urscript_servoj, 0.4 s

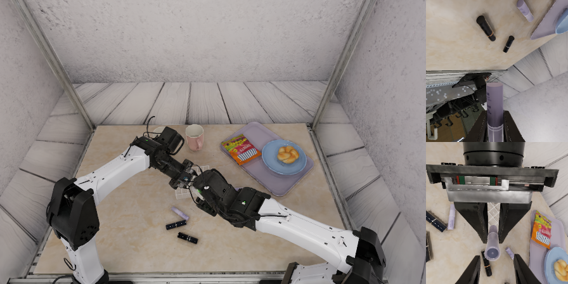R joints 58 75 65 -37 23 -15, 249 -35 224, 67 33 -67, 71 -54 45, 38. L joints -31 107 91 -56 50 -82, 281 -12 188, -22 -75 -62, 72 -55 41, 16. Camera -129 -57 884, 66 0 -75, 0 -100 0
servoj([1.0066, 1.3145, 1.1393, -0.6376, 0.3933, -0.2633]) # right
rq_move(153) # right
servoj([-0.5439, 1.8690, 1.5958, -0.9854, 0.8671, -1.4236]) # left
rq_move(213) # left

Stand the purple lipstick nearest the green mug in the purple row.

servoj([0.9954, 1.3416, 1.1254, -0.5699, 0.3592, -0.2830]) # right
rq_move(181) # right
rq_move(255) # left
